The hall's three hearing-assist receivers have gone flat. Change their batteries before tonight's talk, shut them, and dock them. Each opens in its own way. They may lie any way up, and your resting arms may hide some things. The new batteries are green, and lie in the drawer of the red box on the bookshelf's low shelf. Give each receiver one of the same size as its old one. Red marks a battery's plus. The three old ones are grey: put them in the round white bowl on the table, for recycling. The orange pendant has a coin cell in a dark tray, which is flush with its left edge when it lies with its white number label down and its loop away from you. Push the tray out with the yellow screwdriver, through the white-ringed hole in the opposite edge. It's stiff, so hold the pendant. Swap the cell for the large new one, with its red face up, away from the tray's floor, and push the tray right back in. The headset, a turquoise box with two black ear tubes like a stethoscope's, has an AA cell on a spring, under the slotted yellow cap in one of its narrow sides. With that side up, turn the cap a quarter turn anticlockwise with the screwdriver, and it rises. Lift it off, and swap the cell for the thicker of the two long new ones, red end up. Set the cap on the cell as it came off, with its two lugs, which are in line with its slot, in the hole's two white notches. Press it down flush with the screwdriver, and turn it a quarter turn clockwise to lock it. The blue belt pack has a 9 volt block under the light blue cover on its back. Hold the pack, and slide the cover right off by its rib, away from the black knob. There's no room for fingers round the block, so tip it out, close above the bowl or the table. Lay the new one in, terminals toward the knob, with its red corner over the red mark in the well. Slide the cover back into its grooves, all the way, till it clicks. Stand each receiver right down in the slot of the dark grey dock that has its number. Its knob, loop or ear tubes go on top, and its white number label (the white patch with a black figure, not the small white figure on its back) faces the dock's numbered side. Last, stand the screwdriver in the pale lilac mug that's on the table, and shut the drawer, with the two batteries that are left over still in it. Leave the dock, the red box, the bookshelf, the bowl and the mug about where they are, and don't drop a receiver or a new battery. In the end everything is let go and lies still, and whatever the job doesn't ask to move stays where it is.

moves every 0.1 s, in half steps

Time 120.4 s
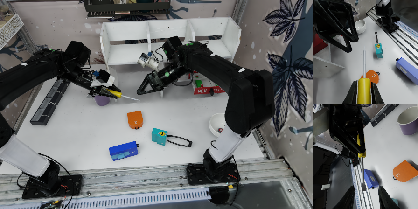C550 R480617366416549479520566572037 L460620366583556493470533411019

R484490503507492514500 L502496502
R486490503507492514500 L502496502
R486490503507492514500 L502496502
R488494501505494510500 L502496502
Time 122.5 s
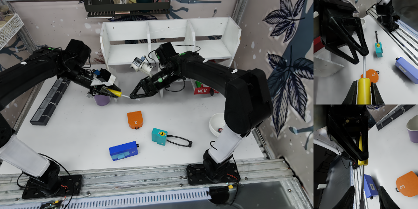C550 R472621364413543476511563577037 L460619366581558494470533410019

R476492505510508503500
R480492503506508502500
R486492503506506500500
R490490499504506500500
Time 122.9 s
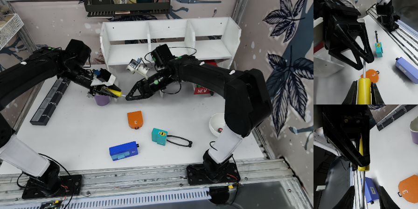C550 R468622363413543476510563577037 L460619366581558494470532410019

R494492498500504498500
R494496494
R496498492496504498500
R498498496
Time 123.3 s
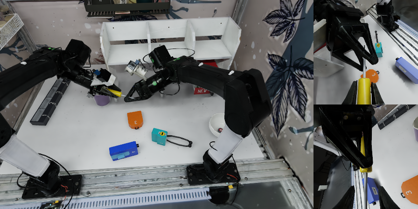C550 R467623362413543475510565575037 L460619366581558494470532410019

R500494500
R500490504504504500463
R500490504504504500463
R500490504504504500485
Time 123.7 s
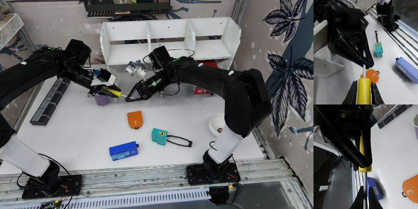C550 R467623362413543475511566574005 L460619366581558494470532410019

R500490504506504500500
R500490504504504500500
R500490502506502500500
R500490502
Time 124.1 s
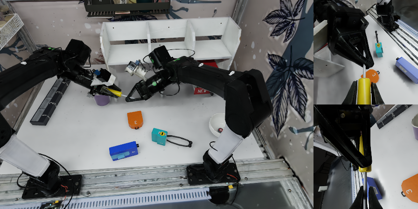C550 R467623362414544476513565575005 L460619366582558494470533411019

R500490502
R500492502
R500492502
R500492502
R498492502
R498492502
R498492502
R500492500
R500492500
R498492502
R500492502
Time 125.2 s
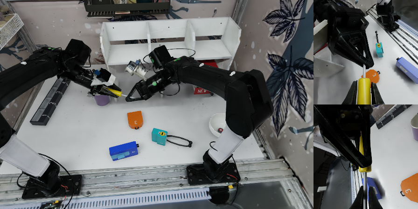C550 R468623362414545477513565575005 L460619366582557494470534411019

R498494500
R498494502
R498494502
R498494502
R498494502
R498494502
R498494502
R498494502
R498494502
R498496502 L500502500500500500533
R498496502 L500502500500500500533
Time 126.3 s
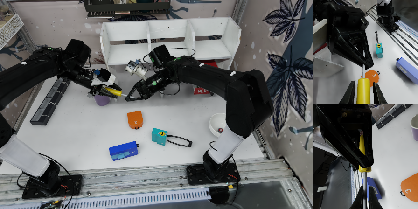C550 R467622362413544478513564576005 L460619366582557494471532410037

L500502500502500500525
R504514494494500498496
R506526492490500493496
R506526492490500493496 L502494502
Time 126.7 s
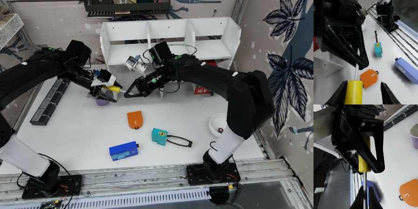C550 R467619363412542479510561578005 L460620366581558494471531410050

R506526492490500493496 L502494502
R506526492490500493496 L502494502
R504518500506506500496 L498494494488504499500
R501506510522510509496 L497492488472504498500
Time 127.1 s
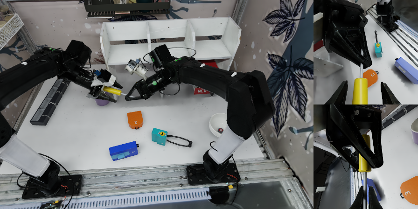C550 R468623362412543478511563577005 L460620366581558492470530409050

R503496512531512514496 L499488490462504498500
R503480514539514518496 L503486490460504496500
R501476514541514518496 L504482492460500492500
R503480514539514518496 L504478494462498490500
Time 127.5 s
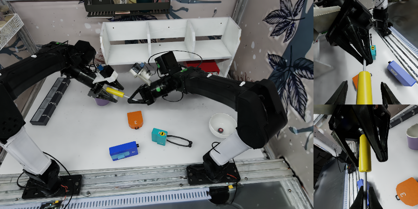C550 R469623360409540486511555583005 L460621366580558483468516407050

R501484514539514518496 L508476494462494490500
R503484514537514518496 L512476495462492490500
R503482514537514518496 L516476497463488488500
R503480514539514520496 L518476499465486488500
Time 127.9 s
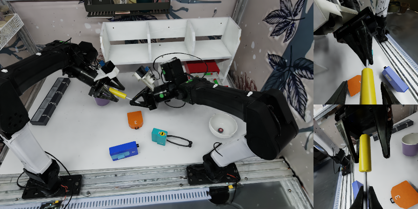C550 R471624359407535494510543590005 L462620365582553477471503404050

R503480514539514520496 L520478499467482488500
R503480512537514520496 L520482503469480488500
R503478514535514518496 L520484499469478488500
R503478514533514518496 L520478495473478486500
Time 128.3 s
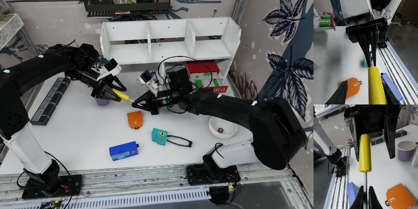C550 R473626358404529501511532594005 L463621366585548477481488403050

R503478512531512516496 L520470493481478487500
R503480512529512516496 L518468495483480485500
R501480512527512514496 L518468497487480485500
R501480512527512514496 L518472499487482487500
